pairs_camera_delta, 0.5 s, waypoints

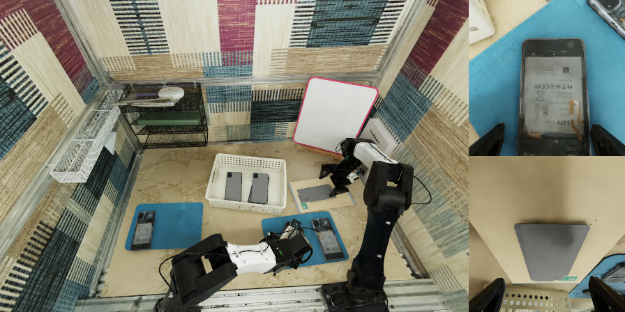R 410 131 958, -30 67 68, 21 74 -64, 91. L 192 340 823, 31 17 94, 84 42 -35, 88. Camera 879, -2 -65 -76

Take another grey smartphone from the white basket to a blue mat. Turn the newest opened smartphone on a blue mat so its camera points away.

R: position x=-35 y=+28 z=-72 rotation rx=+5.5 ry=-21.6 rz=-40.7 grip=+1 | L: position x=-95 y=-94 z=-11 rotation rx=-0.1 ry=-8.0 rz=-11.6 grip=+4
